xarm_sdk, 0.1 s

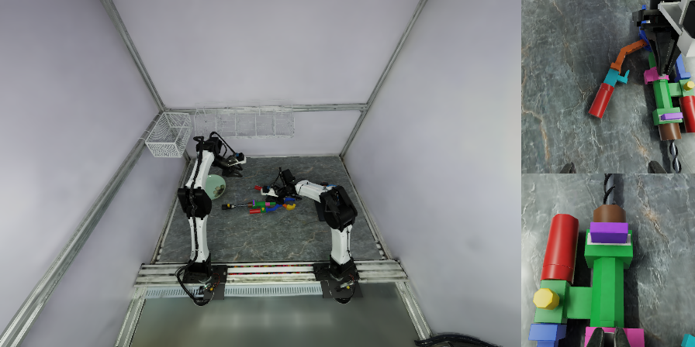R 354 0 57, -2 74 -67, 100 5 3, 8. L 442 148 211, 3 -71 -71, -100 1 -5, 41. Camera -108 38 889, 62 0 -78, -2 -100 -1
right.set_servo_cartesian([353.6, 0.2, 57.1, 177.7, -47.5, 94.7])
right.set_gripper_position(74)
left.set_servo_cartesian([442.2, 148.3, 211.3, -176.1, -44.9, -93.4])
left.set_gripper_position(375)

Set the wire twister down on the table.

right.set_servo_cartesian([355.6, -2.3, 54.1, 177.3, -46.8, 94.5])
right.set_gripper_position(0)
left.set_gripper_position(380)
